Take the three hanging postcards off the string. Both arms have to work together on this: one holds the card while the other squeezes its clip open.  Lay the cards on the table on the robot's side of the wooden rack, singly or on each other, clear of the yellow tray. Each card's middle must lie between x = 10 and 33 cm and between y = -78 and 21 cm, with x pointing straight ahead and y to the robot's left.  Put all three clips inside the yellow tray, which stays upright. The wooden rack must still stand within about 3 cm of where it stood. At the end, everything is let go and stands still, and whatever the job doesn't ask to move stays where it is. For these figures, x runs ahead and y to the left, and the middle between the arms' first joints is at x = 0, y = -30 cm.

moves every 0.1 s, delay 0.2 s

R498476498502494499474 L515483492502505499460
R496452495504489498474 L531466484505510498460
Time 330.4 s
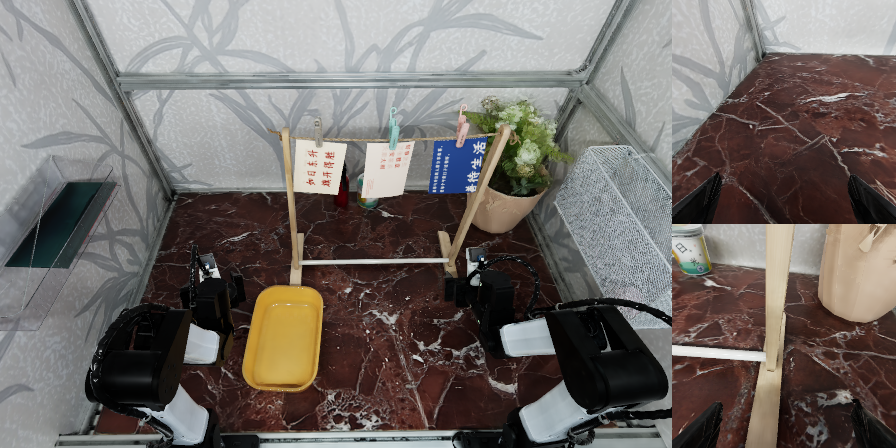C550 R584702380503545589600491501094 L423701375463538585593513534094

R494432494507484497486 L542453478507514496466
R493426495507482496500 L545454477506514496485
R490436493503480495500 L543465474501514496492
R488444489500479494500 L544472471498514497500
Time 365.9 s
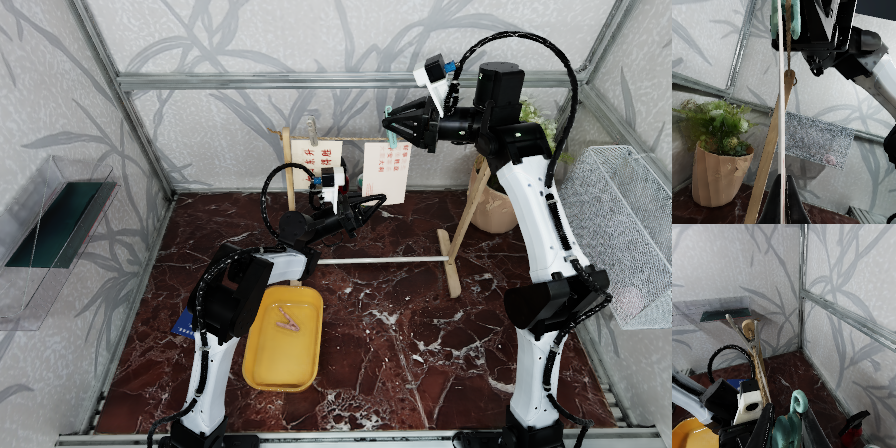C550 R524600399405514529531508595020 L527642388590460518508474404001

R501481500503500506500 L496505499501499501499
R501482500503499505500 L495508499500498502499
R502483500503499505500 L495509499501498502499
R502483499503499505500 L495506499501498502499
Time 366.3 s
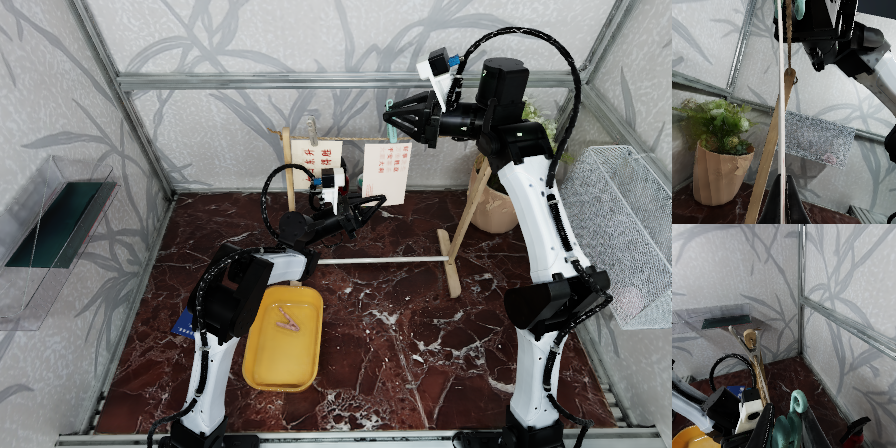C550 R524597399405510530531509595020 L527644388590461519509474404001

R502488501503499504500 L495500499
R502489500503499504500 L494500499502498501499
R503488500502499504500 L493500499502498501499
R503489499502499503500 L493498499
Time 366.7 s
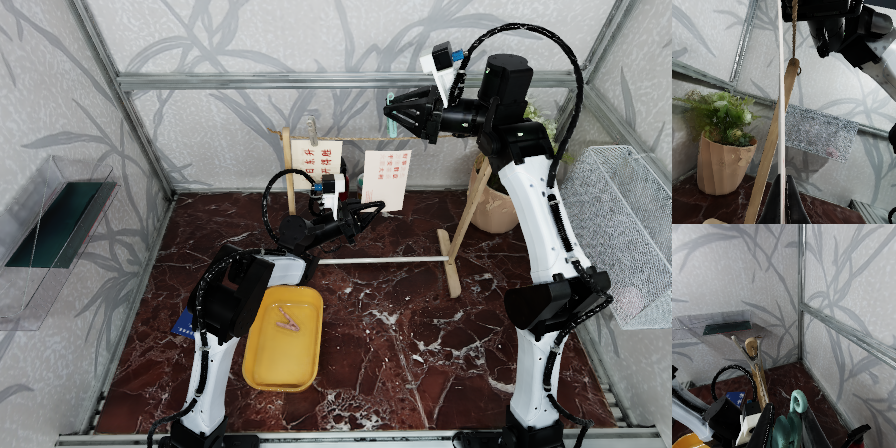C550 R524594399405507530531509595020 L527647387591463520511473404001

R503488499503499502500 L494495499
R503490499503499502500 L495493499
R503492500502499502500 L495492499
R502499503 L496493499
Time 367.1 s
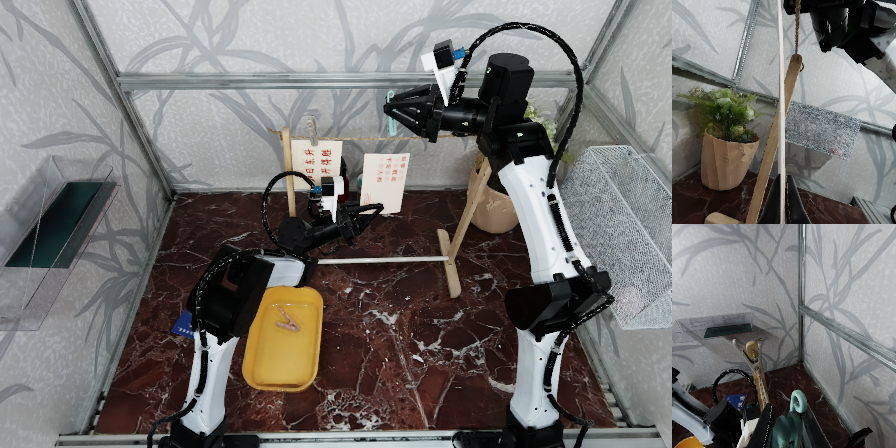C550 R524592398405504530530508595020 L526648387591464521512474404001

R502500503 L498496499
R502500503
R501501503
R500502503
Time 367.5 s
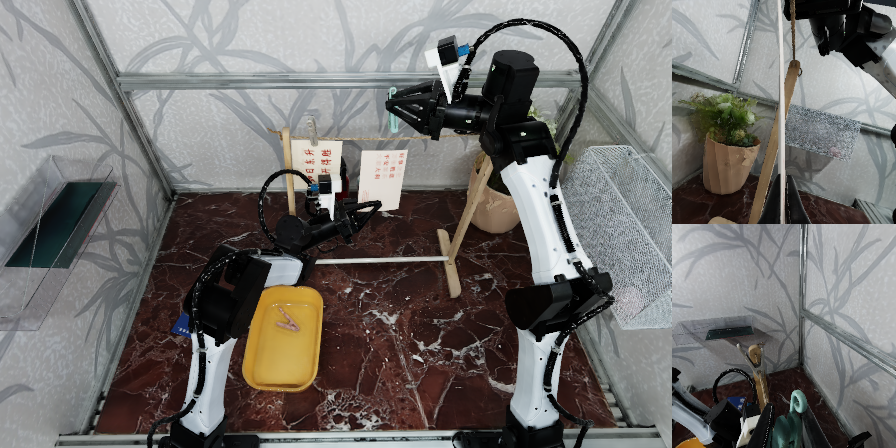C550 R525591398405503530530508595020 L525646387591464522513475404001

R499503503
R499504503
R499504503
R499504503
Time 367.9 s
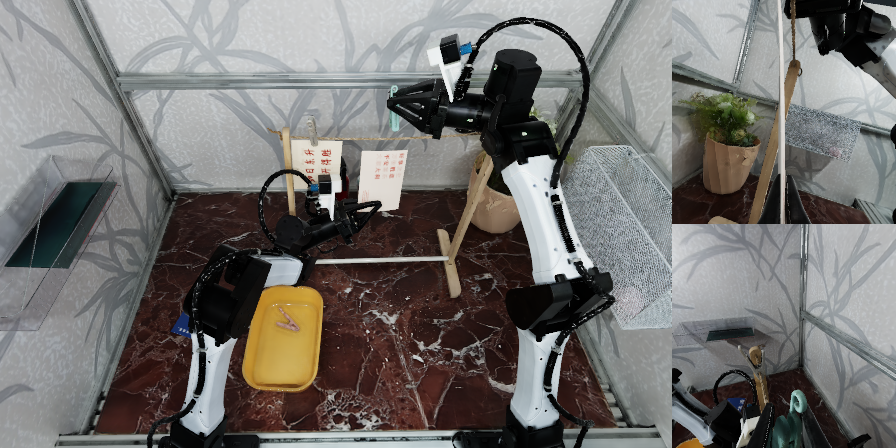C550 R525590398404503529530508595020 L525646387591464522513475404001

R499504503
R501493493502500500500 L501505494502499505499
R504481481505500500500 L501509488504497510499
R506471472507500501500 L501510484505496514499
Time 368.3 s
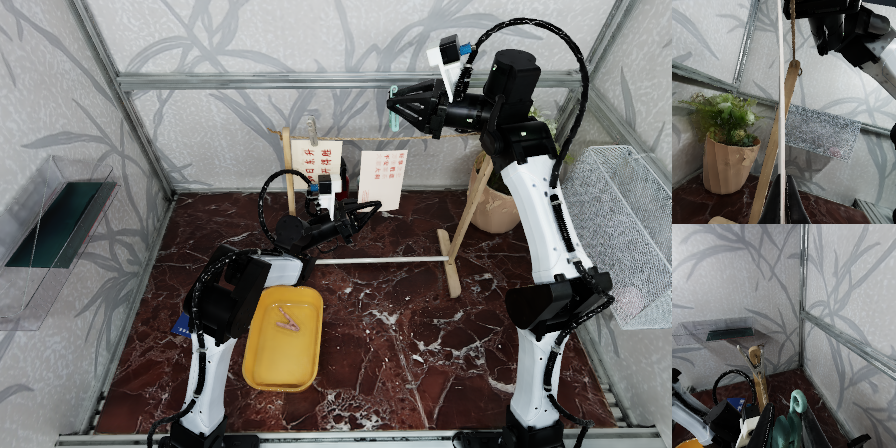C550 R525591399404503529530508595020 L525647387591464522513475404001

R506468458506500501500 L502508483507496515499
R507465446506500501500 L503510484508495516499
R507465442506500501500 L505516486506496516499
R505471442505501500500 L506520485504496517499
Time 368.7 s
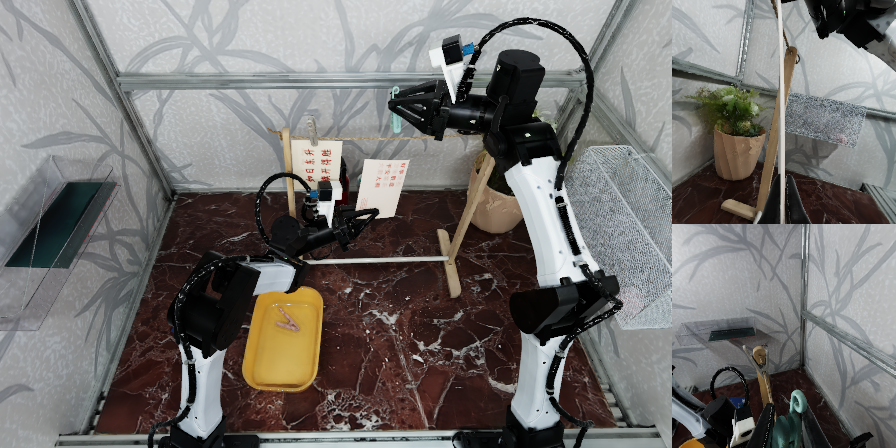C550 R526589393404503529530509595020 L523647382593474525522484404001

R501482444502501499500 L505521485503496517499
R498493448499501498500 L504520484503495516499
R493508456498501495500 L495519487499493511499
R489519462497502492500 L488520488495492507499
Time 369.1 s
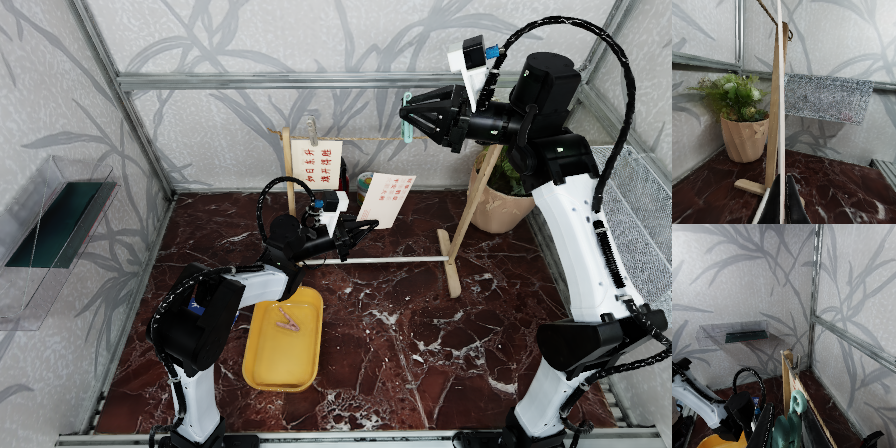C550 R527582376404503528528508596020 L523651376595487527527493404001

R488524470497502491500 L485519491492492504499
R486530477497503489500 L480514493490492499499
R486533481498504488500 L476509495489492496499
R484536481499504487500 L473507494487491493499
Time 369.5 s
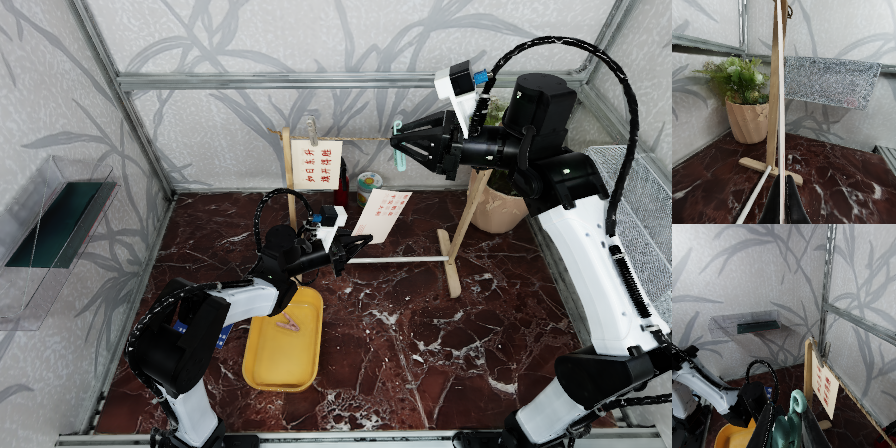C550 R522589367404511527528511595020 L519657371594494534533490406001

R490526484500503490500 L478501498490492493499
R491524485501503490500 L479498498491493492499
R490524484502503489500 L478498498491493492499
R486530480501502488500 L473501496489492491499
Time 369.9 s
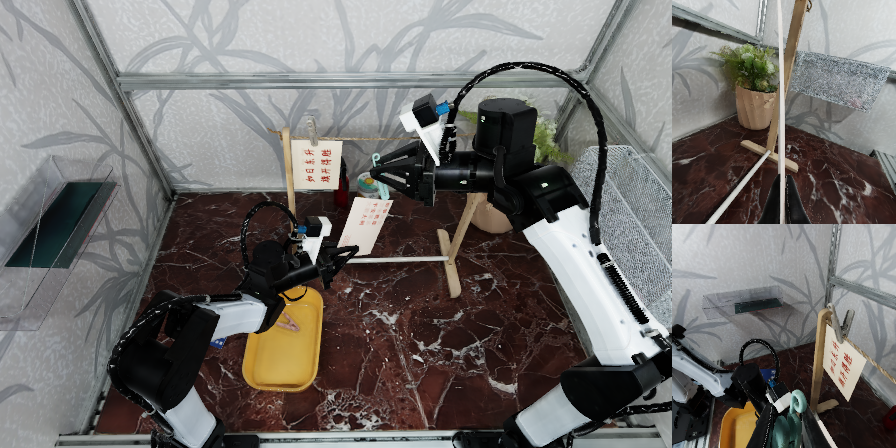C550 R516601364407523528531512594020 L512660368591495541539478411001

R490522482502502490500 L480499497491494493499
R492522485502503490500 L479498497491494492499
R491523485502503490500 L477499496490493491499
R488528481501502488500 L471503494488492491499
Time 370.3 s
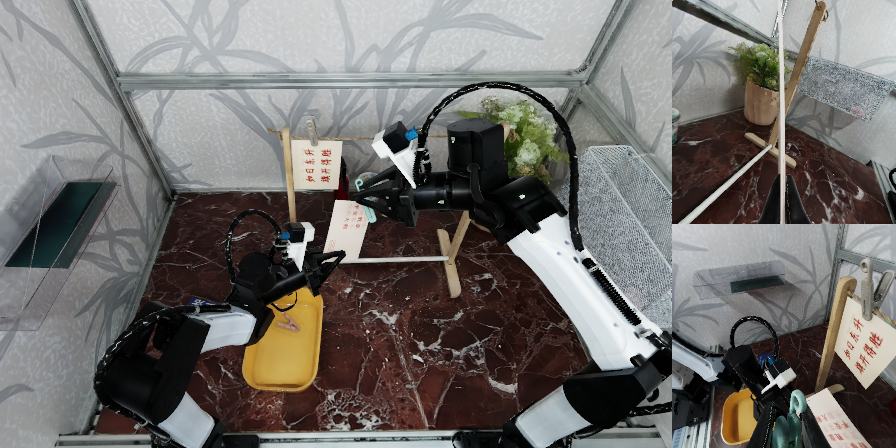C550 R510612361410534527532511594020 L504662366588495547543467416001

R492521484501502490500 L478500496491493492499
R493521486501502490500 L478499496491493492499
R491525487501502490500 L477501496490493491499
R487533485500501488500 L471505494487492491499
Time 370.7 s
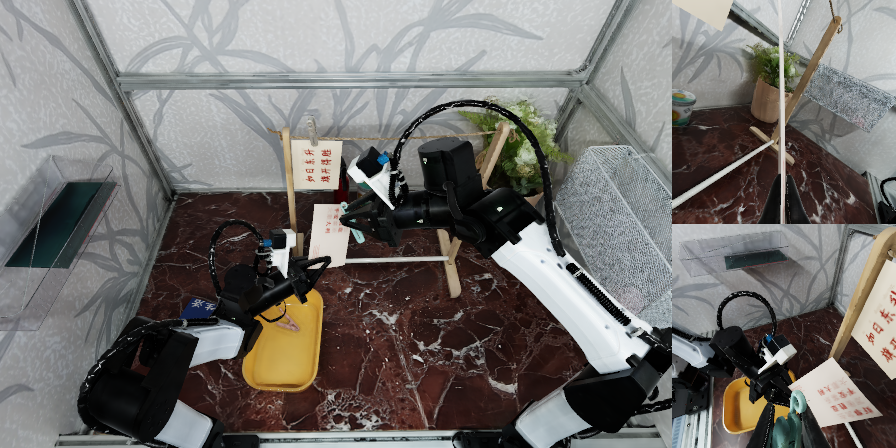C550 R504621356414544526533510594020 L497664363584495554547455424001

R490526488500501490500 L478502497490494492499
R490527490500502490500 L478502496490494492499
R488532491500502489500 L477505495488493492499
R483540488498502487500 L472509493486492491499
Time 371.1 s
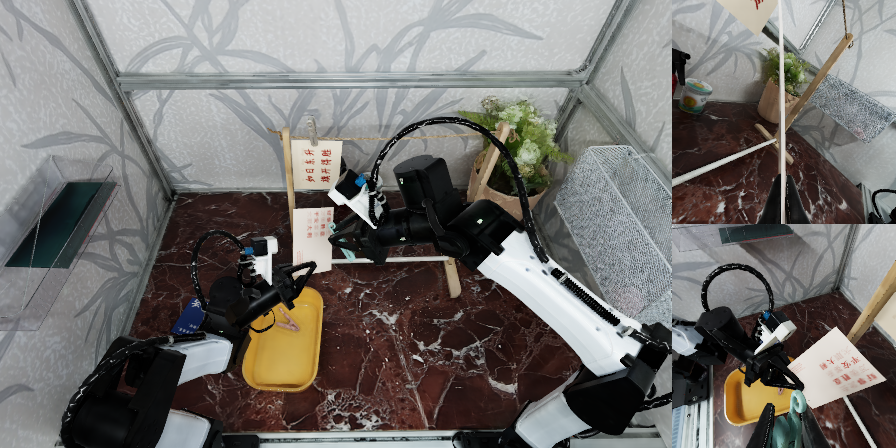C550 R499629352418552525534508594020 L489665361579495561548445432001

R487533492499502489500 L479507496488494493499
R488532493498502489500 L480509497487494493499
R488532492498503489500 L479511496486495493499
R484537488497502488500 L475513494485494492499
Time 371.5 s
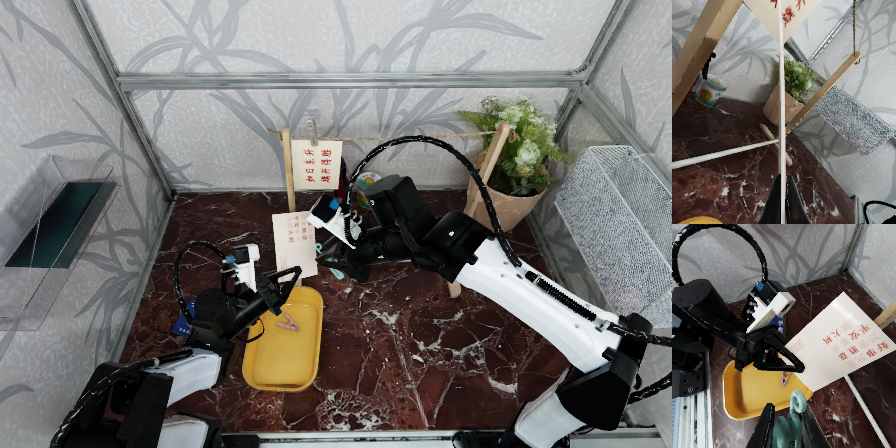C550 R493640349424561524534506594020 L481666358574495567549436441001

R488531489498502490500 L482512496487496494499
R490533490497502489500 L483513494486496493499
R489533491497503488500 L481514492485496493499
R484537488497502487500 L475516490483495492499
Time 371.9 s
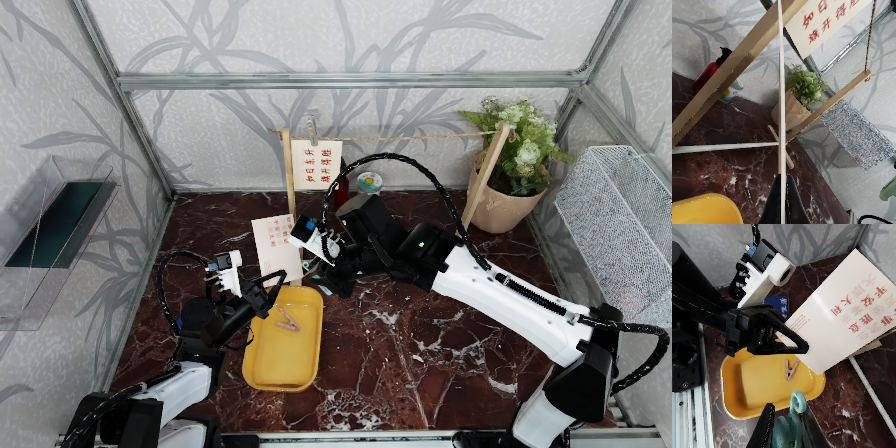C550 R488650345431569522535505593020 L473667357568497573549428452001

R488528490498502490500 L482514493485498493499
R488524491499502491500 L483517492484498493499
R487520491499502491500 L483520491482498492499
R482526489499502490500 L478520488481497491499
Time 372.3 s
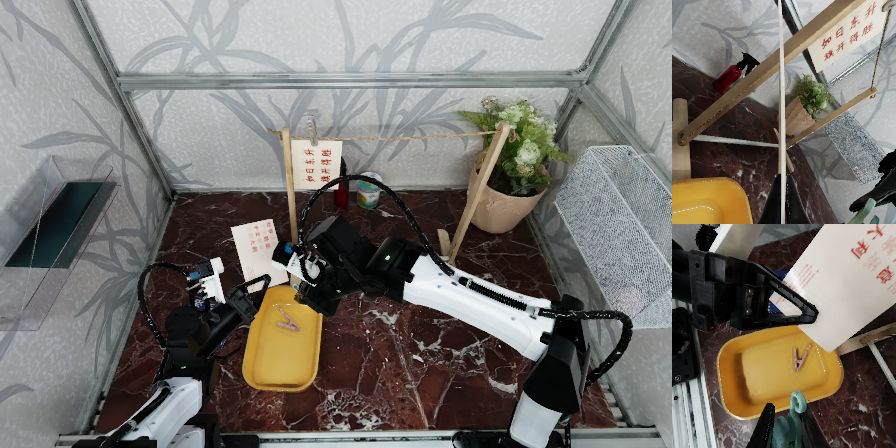C550 R483663341440578519536505593020 L465669355562500579548421463001

R487522490499501491500 L485517491484499492499
R489525490498502490500 L485520491483499491499
R488523491498502490500 L483522489482499491499
R483527489498502489500 L477523488481497490499
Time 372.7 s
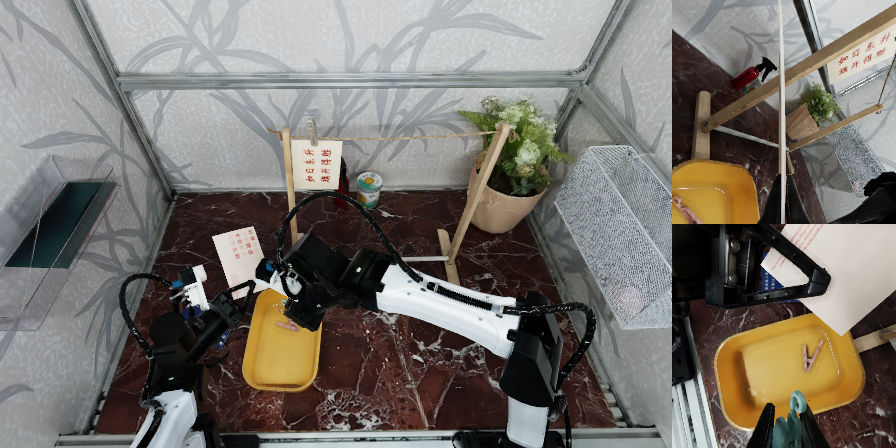C550 R477673338448584516536504593020 L457671352557505582545414474001

R488523489499501491500 L486517489485499491499
R490526489498501490500 L489521489484500490499
R491526490499502490500 L487524488484500490499
R486529490499502490500 L480526488483498490499
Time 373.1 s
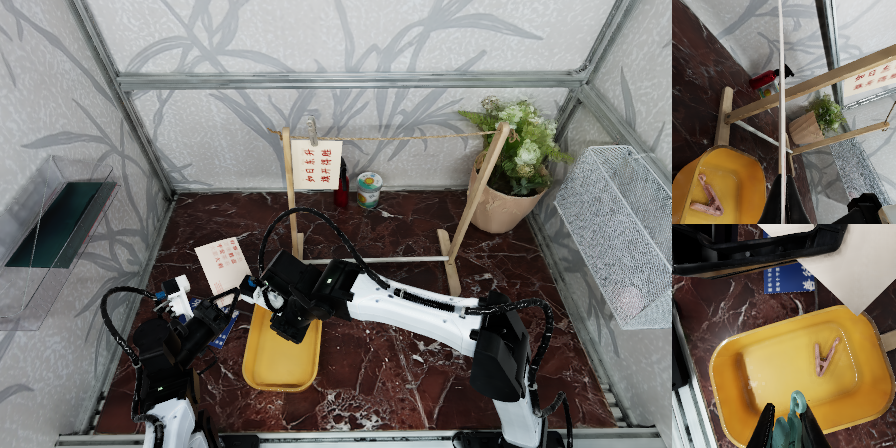C550 R471683335456589514537503593020 L449674349551510585540410487001

R490537489499501491500 L478530486482497489499
R496539492499501492500 L478532485482498488499
R499534496500501495500 L481529486484499489499
R500534499501501497500 L481527486485499489499
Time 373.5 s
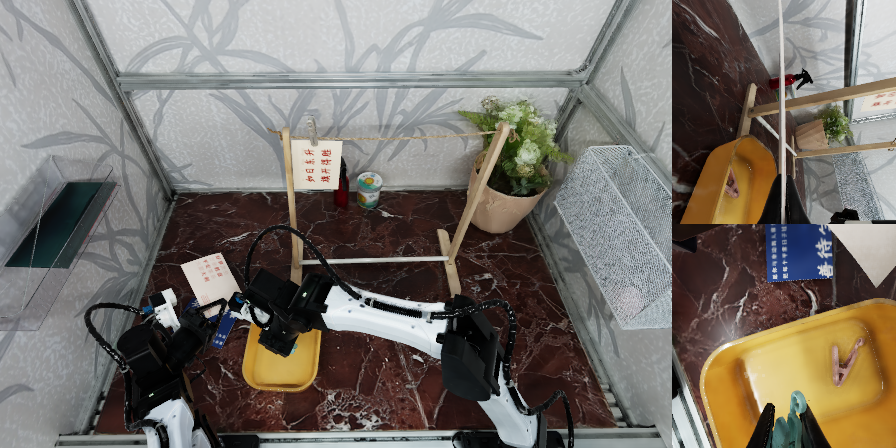C550 R467695332464593512537502593020 L439683346543520588532405506001

R500537499 L479522486487499491499
R499536499 L480518488489499492499
R498529499 L485522489491501492499
R497520500 L492523491494502493499
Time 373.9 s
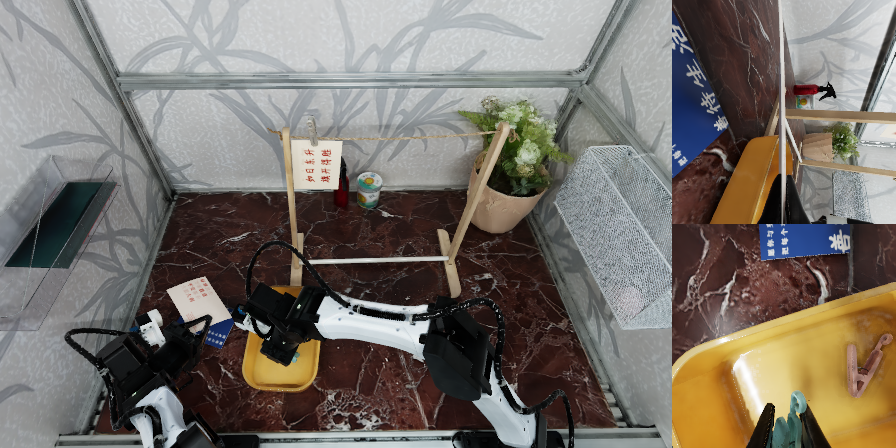C550 R468706332467594512538502592020 L429692342538531587520405525001

R497513500 L494520493496502495499
R498508500 L498515496500503498499
R500506499 L499511499502503499499
R502505498 L500509501503503499499
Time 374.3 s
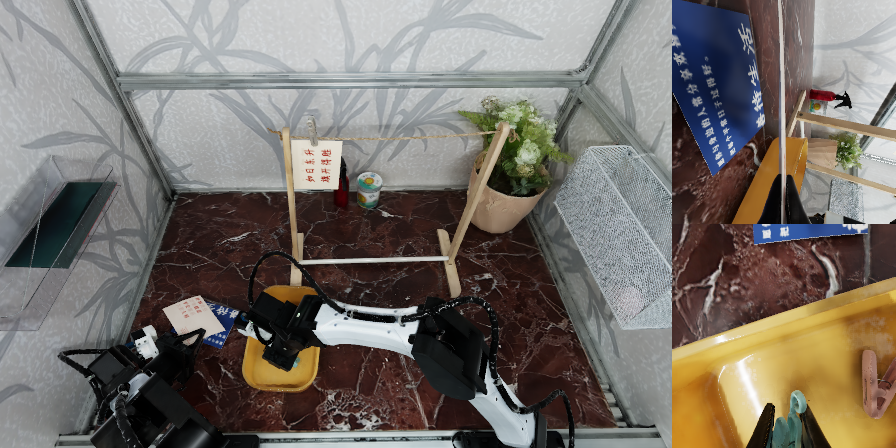C550 R466711332465593513538502592020 L426702339539537584513407535001

R503505498 L501507502504502499499
R503505498 L503507501503502498499
R504505497 L503503501503502498499
R503504497 L503503501503502498499
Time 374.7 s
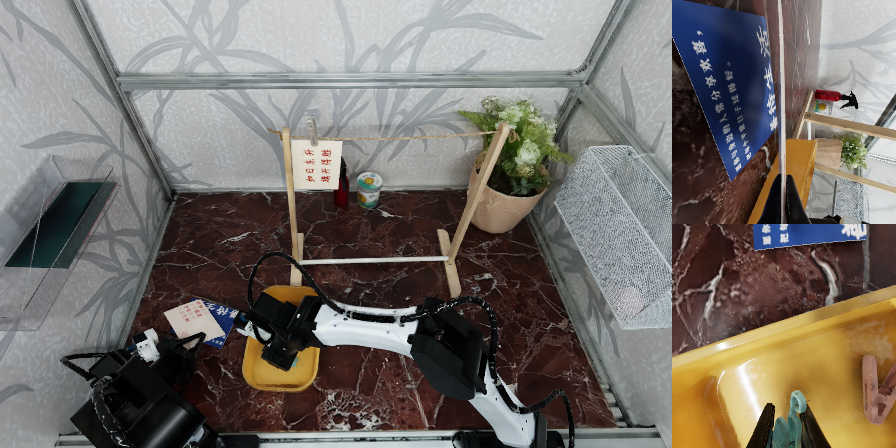C550 R466711332465593513539502592020 L425706339539537584515407534001

R503503497 L504504500502502497499
R501501499 L505506500502502496499
L505505500502502496499
L504502500502502497499
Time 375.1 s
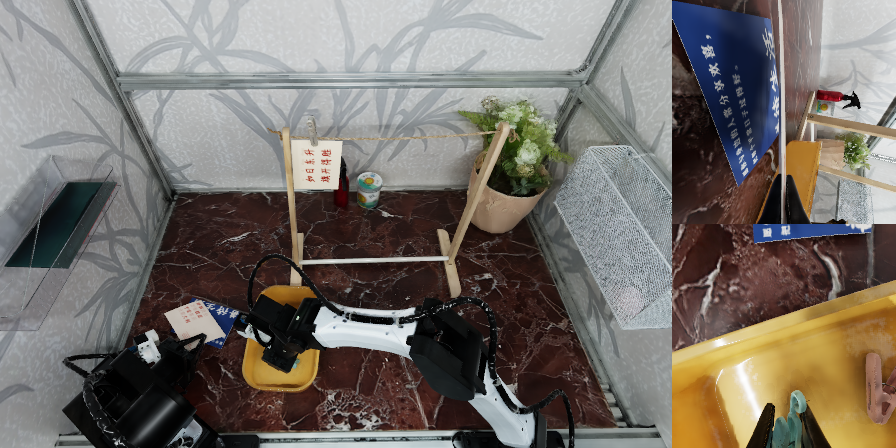C550 R466712332466593514538501592020 L425708339539537584516407534001

L504499500502502497499
L504498500502502497499
L505498499501502496499
L505498499501502496499
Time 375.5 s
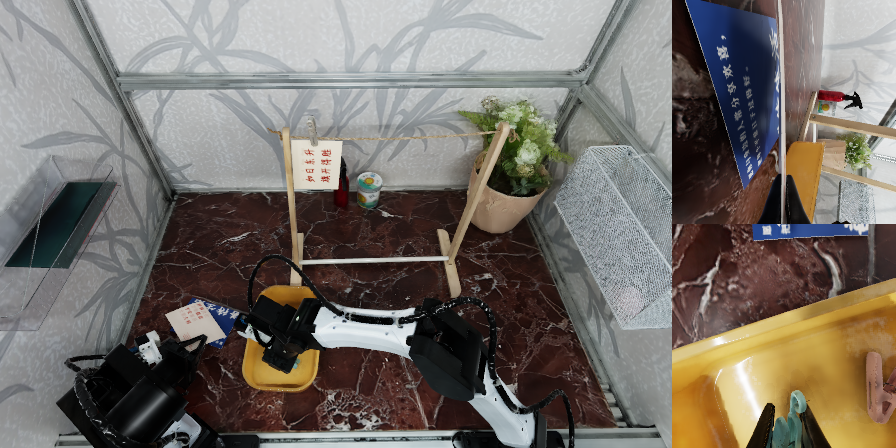C550 R467712332467593513538500592020 L425709339538537585517407533001

L505498499501501496499
L504498499501501496499
L503499500
hold
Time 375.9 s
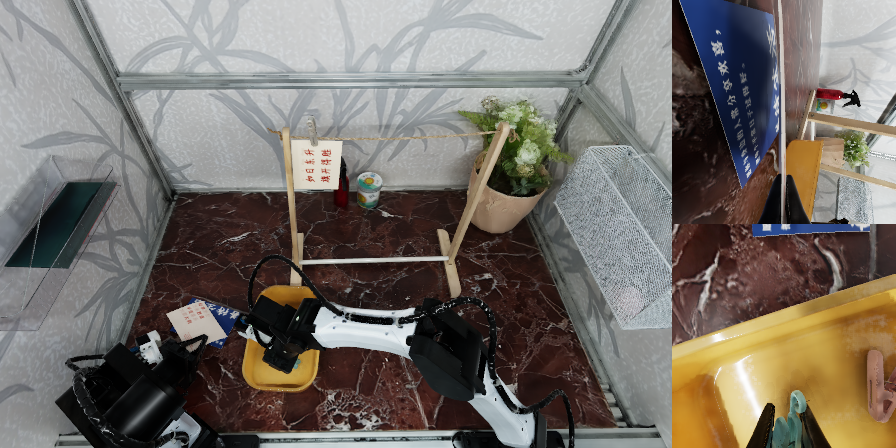C550 R467712332467594513538500592020 L426708339540535585516406531001

hold
hold
hold
hold
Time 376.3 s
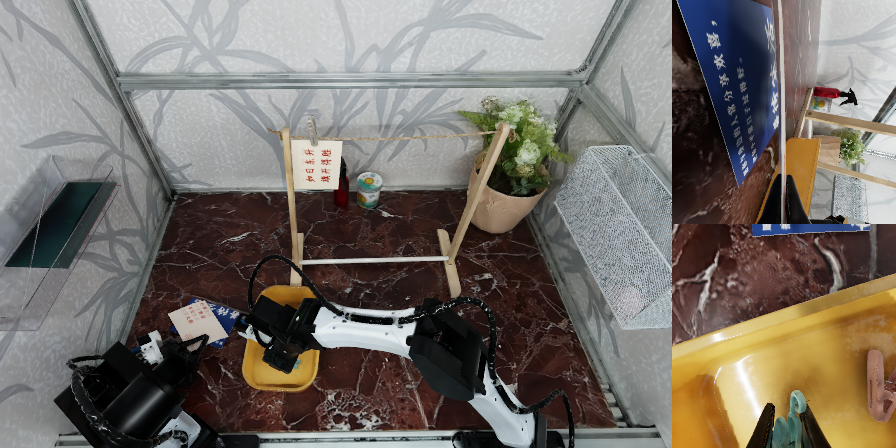C550 R467712332467594513538500592020 L426708339541534585513406531001

R499499500500500501514 L500500500500500501539
R499499500500500501514 L500500500500500501539
R499499500500500501508 L499500500500500501524
hold
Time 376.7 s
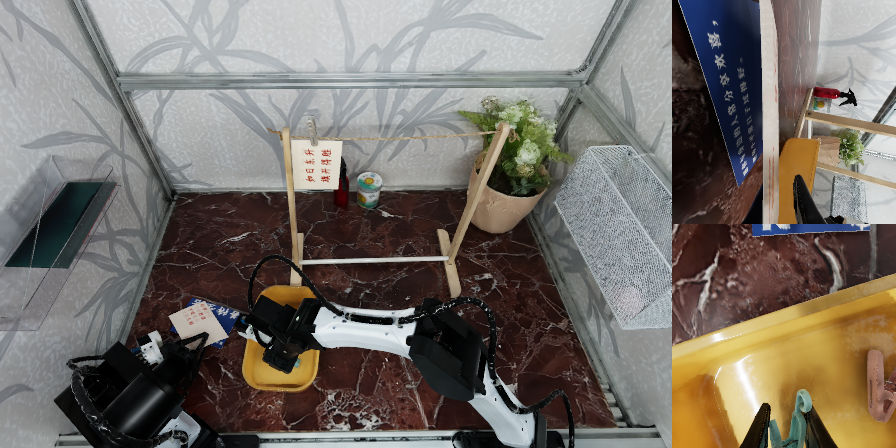C550 R467712332467594513538500592034 L426708339541534585513406531038

hold
hold
R499499500500500501518 L499499499
R500499500500500500518 L499498498
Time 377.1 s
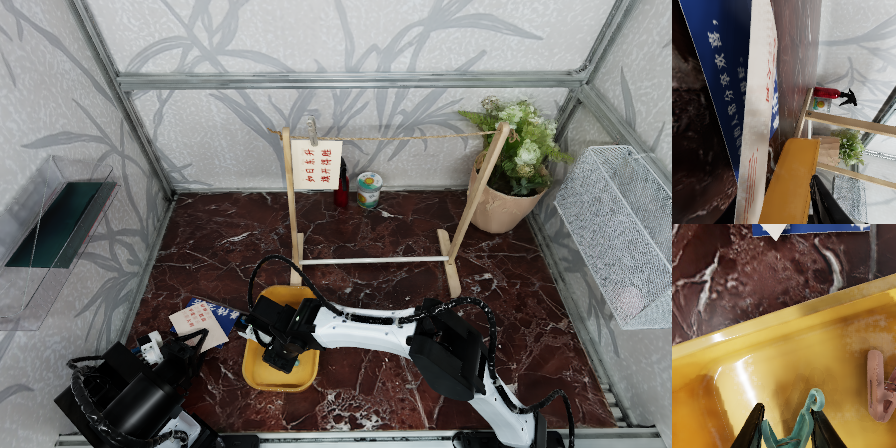C550 R467712332467593513538500592035 L426708339541534585513406531039

R500489500500500500509 L496491494
R501479500 L494485490
R501457500 L493471487
R502438501 L498462485
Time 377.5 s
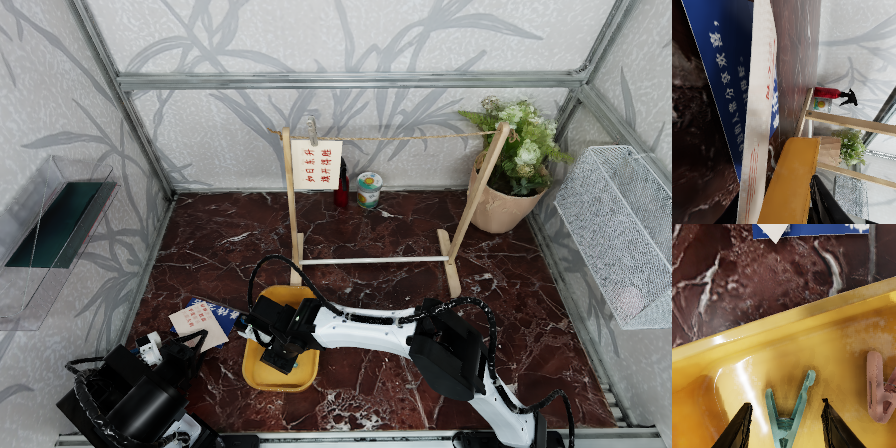C550 R467712332467593513538500592052 L424706338539535585515406531039

R508431505502501505488 L510456491503505500529
R516434508504501507488 L521454497505508501529
R526443515506501512494 L529456505509511504515
R530451524509502517500 L529456511512512507500
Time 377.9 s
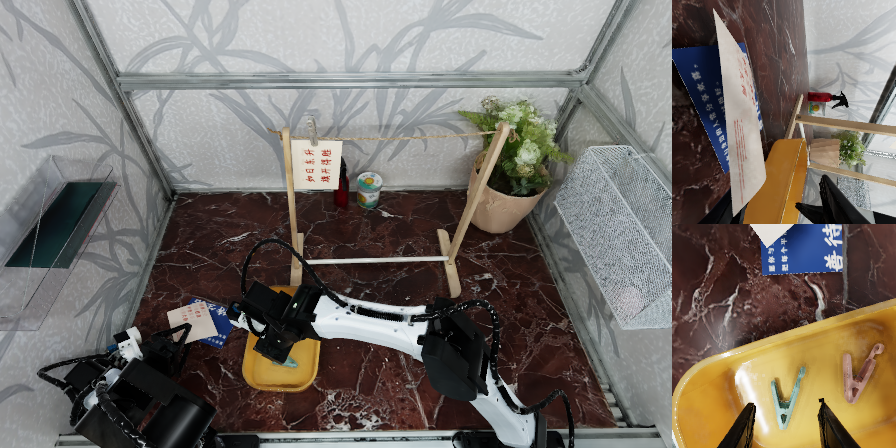C550 R466696333463592515539501592041 L422694336537534586523407527067

R531458532512502521500 L526457516514512509500
R523456535514501526500 L522456518516511510500
R516450535516499530500 L519458520516510511500
R513446535517499531500 L517459520516509511500
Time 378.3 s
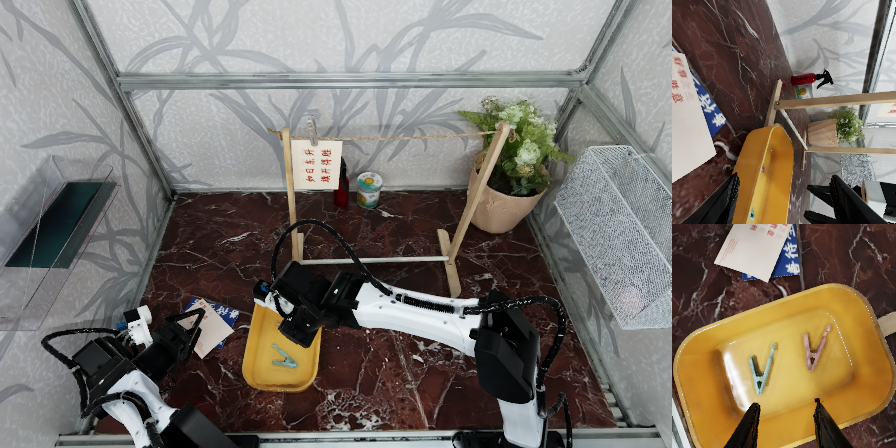C550 R479687341453585523544499590041 L432681340546528584538408509067

R511445533517499531500 L516459520516508512500
R510444532518498531500 L515458522517508514500
R512444531518498530500 L514455523518507517500
R515444531518498530500 L513451525520506519500
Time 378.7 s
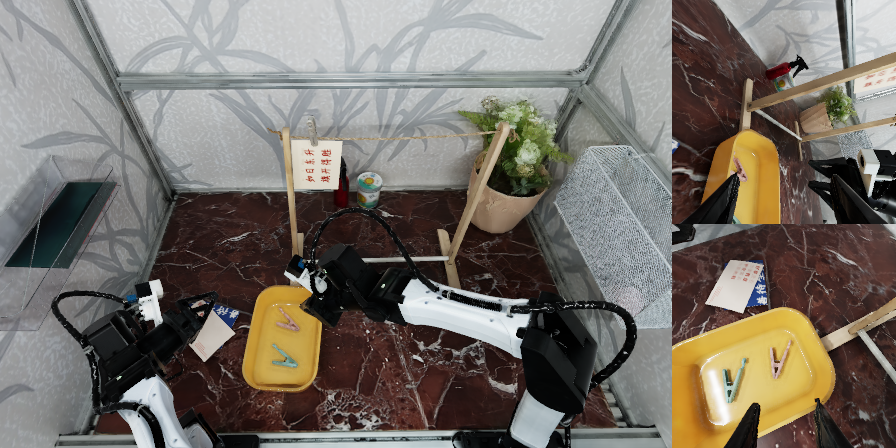C550 R487678352435567535547500588041 L440670345556520581547413489067

R517441530519498531500 L512448526522506520500
R518440529520498531500 L513450526522506519500
R518439527520498531500 L513451526522505520500
R517439525520498530500 L514451525523505520500
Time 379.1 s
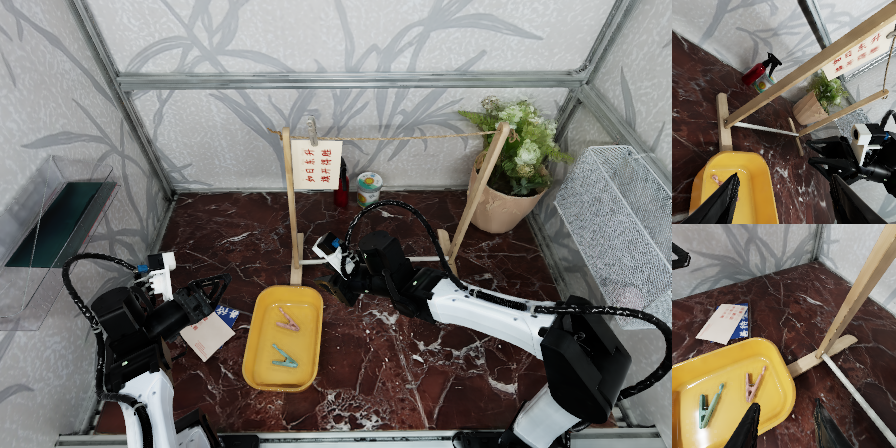C550 R495670363422545544550501587041 L447657350563516576558425467067

R519437524520498530500 L514451525523506521500
R521437524519498530500 L515451524524506521500
R524440524519499530500 L515454524523506520500
R524448524518499530500 L515459522521506518500
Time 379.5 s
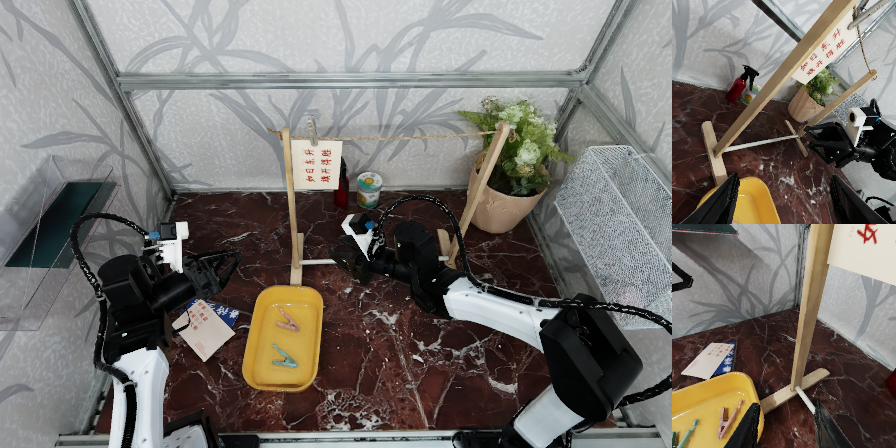C550 R503657374416517551552501586041 L453644357569513571564444447067

R523456521516498527500 L515460522520506518500
R523457519515498526500 L517459522520506519500
R519459512514498522500 L518459522520507519500
R515460507513498518500 L518461521520507519500
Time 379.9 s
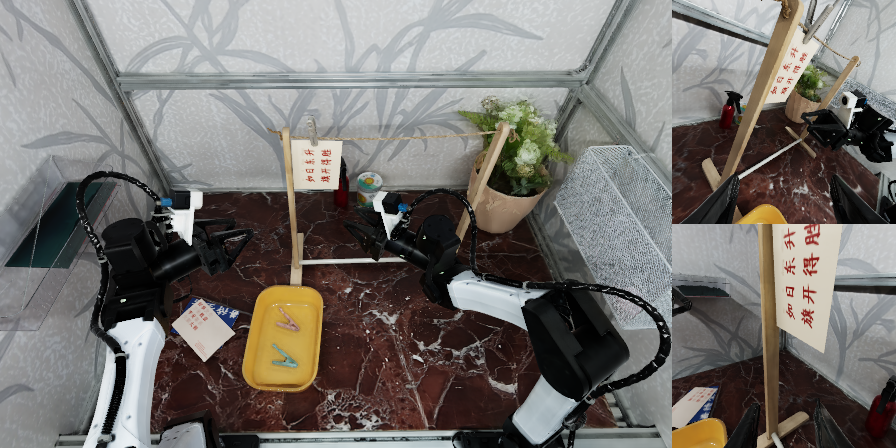C550 R511648384416489554553504584041 L460631363575512565564467431067

R508465501511498513500 L511475516514503514500
R505472498508498509500 L511477516514503514500
R503481497505499506500 L513474517514504515500
R502488499503499503500 L511476516512504512500
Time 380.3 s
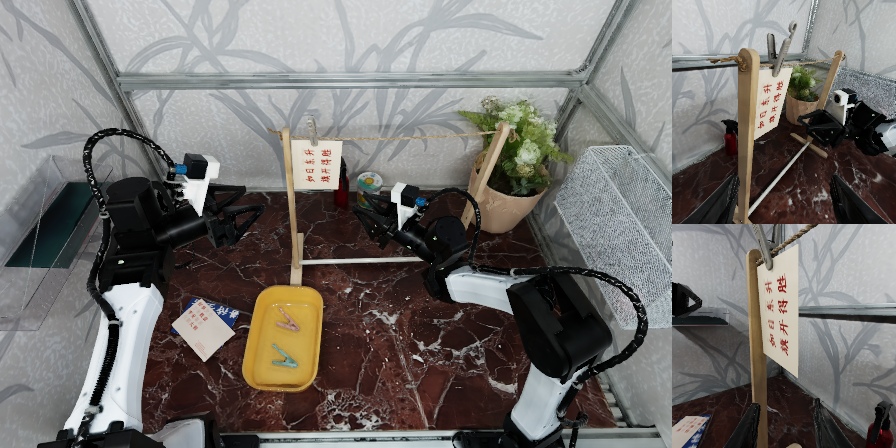C550 R514641386418474551552503585041 L465620367579513559561489421067

R502491500502500502500 L513475516513504513500
R501492501 L515476516513505514500
R501493501 L513479515511504512500
R501495501 L512479515512504513500
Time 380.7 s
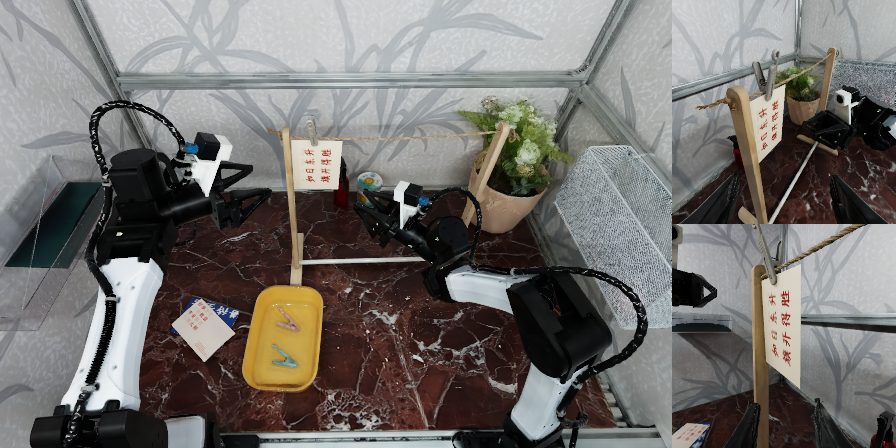C550 R514640386418472550551503586041 L470611372582515555554507416067

R501498501 L511482514511504513500
L511484514510503511500
L510488513508503510500
L509492511506502509500
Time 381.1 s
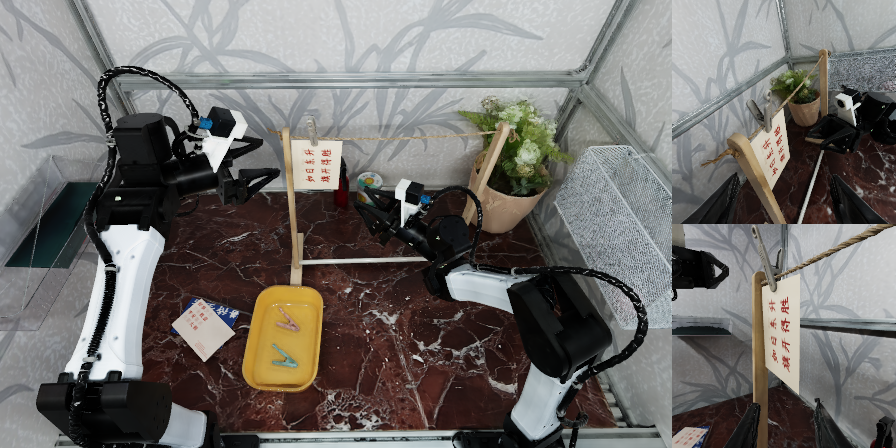C550 R514638386418470550551503586041 L474602376585517551546525415067

L508490512506502509500
L507493510505501508500
L506496509504501507500
L505499508503500506500
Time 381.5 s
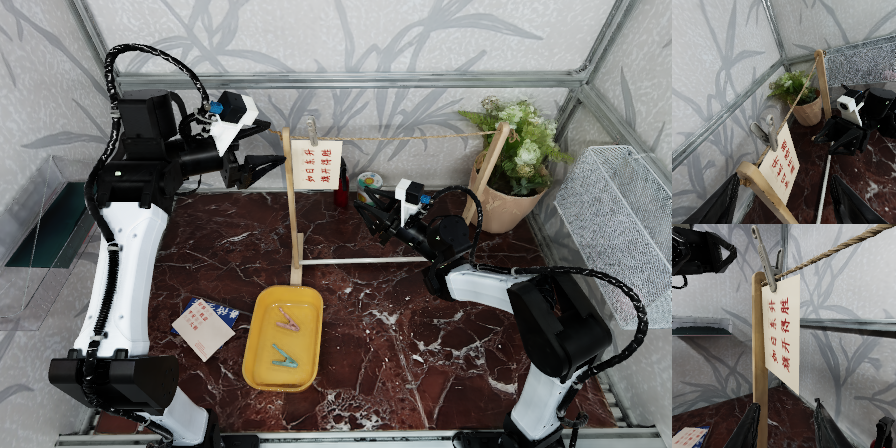C550 R514638386418470550551503586041 L477597378586520548540535415067

L504500509502500505500
L504499509502499505500
L504497509502499504500
L505498508502500504500
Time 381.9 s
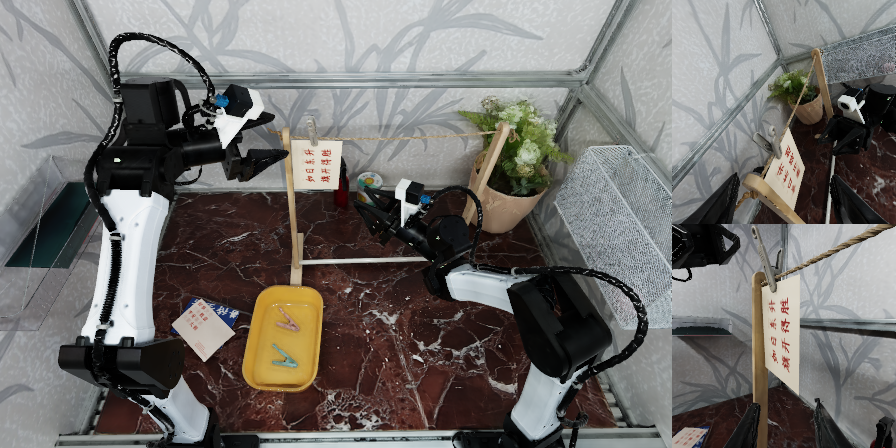C550 R514638386418470550551503586041 L478595379586521547536540415067

L503500508501499503500
L502503507500498503500
L502505507499498502500
L502504507
